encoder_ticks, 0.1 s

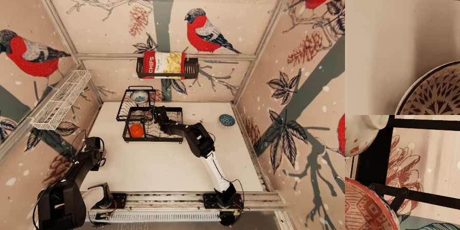R joints 39 137 98 22 10 -87, 537 100 123, 84 46 -29, 26 13 96, 6. L joints 15 61 27 -35 -22 -74, 185 423 50, 20 47 -86, 97 0 23, 40. Camera -139 -32 861, 65 -1 -76, 0 -100 1
2495,3607,3168,2300,2161,1062,6,2224,2745,2357,1650,1795,1209,40

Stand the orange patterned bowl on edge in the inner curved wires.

2494,3607,3166,2298,2163,1059,45,2224,2745,2357,1650,1795,1209,0
